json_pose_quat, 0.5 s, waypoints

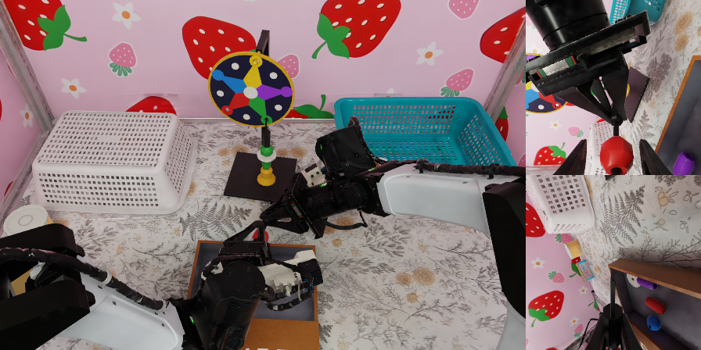R 338 -8 121, 13 80 -59, -31 -53 -79, 14. L 284 8 133, 95 -24 -18, -24 -21 -95, 48. Camera -119 0 714, 69 1 -73, 1 -100 0
{"right": {"position": [0.338, -0.008, 0.121], "rotation": [0.453, -0.875, 0.170, 0.013], "gripper": 0.014}, "left": {"position": [0.284, 0.008, 0.133], "rotation": [0.321, -0.549, 0.539, -0.552], "gripper": 0.048}}

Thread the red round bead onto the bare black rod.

{"right": {"gripper": 0.000}, "left": {"position": [0.249, 0.017, 0.139], "rotation": [0.318, -0.550, 0.539, -0.553], "gripper": 0.049}}
